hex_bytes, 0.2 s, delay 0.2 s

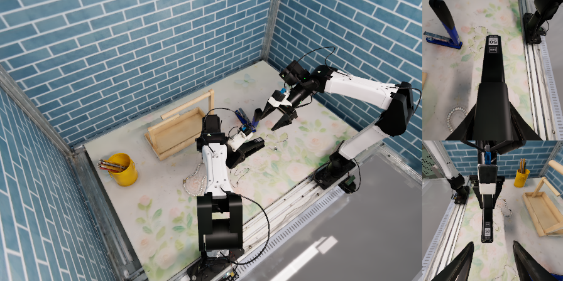R 206 687 571, -71 50 -49, -56 2 83, 60. L 99 761 476, 57 76 32, 59 -10 -80, 37. Camera 934, 0 81 58, 100 0 0

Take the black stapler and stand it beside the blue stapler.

8018047FE80080080055A7FA7FF7F98037F87F1FFF
